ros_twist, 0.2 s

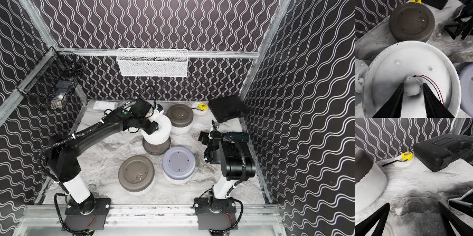R 389 -324 54, 89 -8 -45, -15 -98 -12, 93. L 349 1 183, 40 -41 -82, -71 -71 1, 37. Camera -153 -94 885, 62 -3 -78, -1 -100 3

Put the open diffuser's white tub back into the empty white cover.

right_twist: {linear: {x: 0.000, y: 0.000, z: 0.000}, angular: {x: 0.00, y: 0.00, z: 0.00}}
right_gripper: {position: 0.093}
left_twist: {linear: {x: 0.091, y: 0.099, z: -0.012}, angular: {x: 0.02, y: 0.03, z: 0.34}}
left_gripper: {position: 0.022}
